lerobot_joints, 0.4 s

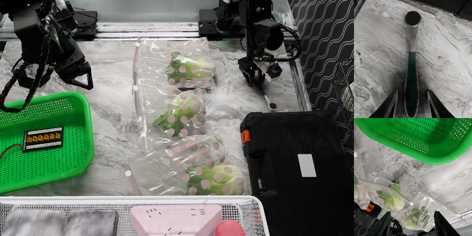R joints 25 111 117 -85 -6 82, 359 -120 222, 14 19 -97, -82 -53 -22, 60. L joints 21 70 17 -2 0 -1, 242 401 16, 51 21 -83, 38 -92 0, 45. Camera 677 113 716, -38 0 -92, 1 100 0
{"right_j1.pos": 24.7, "right_j2.pos": 111.2, "right_j3.pos": 117.3, "right_j4.pos": -84.5, "right_j5.pos": -6.1, "right_j6.pos": 81.8, "right_grip.pos": 65, "left_j1.pos": 20.5, "left_j2.pos": 69.8, "left_j3.pos": 16.6, "left_j4.pos": -2.5, "left_j5.pos": 0.0, "left_j6.pos": -0.9, "left_grip.pos": 49}

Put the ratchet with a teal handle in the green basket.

{"right_j1.pos": 26.1, "right_j2.pos": 107.9, "right_j3.pos": 116.5, "right_j4.pos": -82.2, "right_j5.pos": -11.8, "right_j6.pos": 81.3, "right_grip.pos": 64, "left_j1.pos": 20.5, "left_j2.pos": 69.8, "left_j3.pos": 16.6, "left_j4.pos": -2.5, "left_j5.pos": 0.0, "left_j6.pos": -0.9, "left_grip.pos": 48}
